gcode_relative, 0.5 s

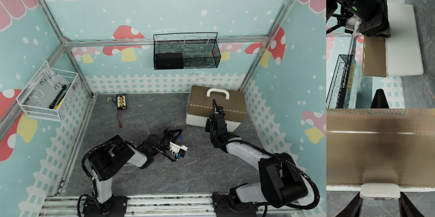R 388 -264 133, 81 -21 -54, -24 -97 2, 47. L 315 -62 156, 60 -80 -2, -2 1 -100, 0. Camera -108 29 884, 62 0 -78, -1 -100 -1

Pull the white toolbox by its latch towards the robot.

T1 G91 G1 X-17.0 Y-14.3 Z-0.8 A0.1 B0.4 C6.0 S2.4
